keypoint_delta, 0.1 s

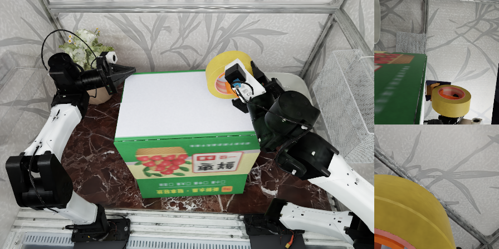R 136 374 407, -13 -10 99, 76 -65 3, 24. L -185 478 527, 96 -3 28, -5 -100 8, 0. Camera 878, -2 83 56, 100 3 0

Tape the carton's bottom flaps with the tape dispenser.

R490512502522497503497517502 L493514501504504486503504486
